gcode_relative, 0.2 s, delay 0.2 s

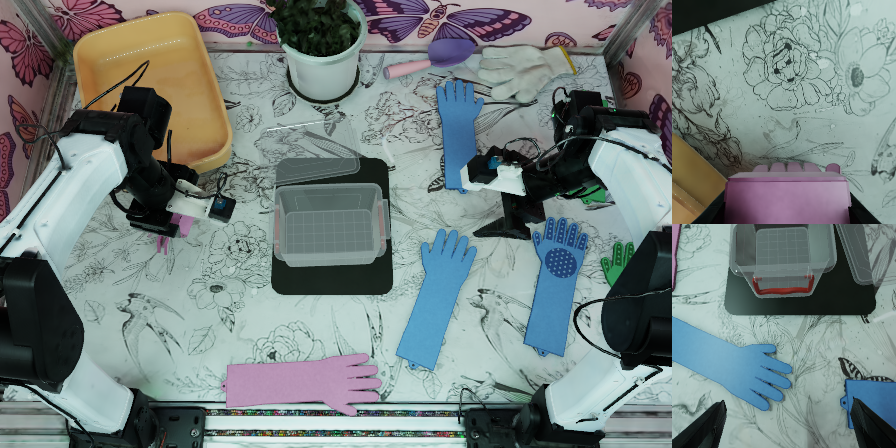R 339 -226 127, -2 64 -76, 100 3 0, 91. L 327 254 101, 0 -10 -99, -97 25 -2, 63. Camera 5 5 864, 38 0 -93, 0 -100 1

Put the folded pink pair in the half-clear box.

T1 G91 G1 X0.0 Y0.0 Z0.0 A0.0 B0.0 C0.0 S91.4
T2 G91 G1 X4.1 Y-37.1 Z30.8 A-2.7 B-0.7 C2.9 S50.4
